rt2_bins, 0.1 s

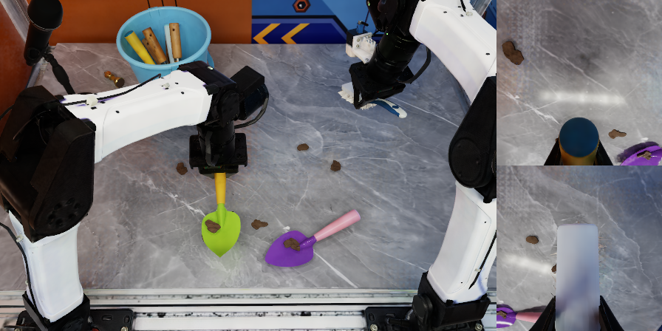R 406 -240 160, 14 4 -99, 32 -95 1, 32. L 280 55 89, 5 2 -100, 6 -100 -1, 24. Camera -116 4 720, 55 -1 -84, -1 -100 0

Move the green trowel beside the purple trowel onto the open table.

0 128 128 128 128 128 128 255 130 137 128 129 127 152 255
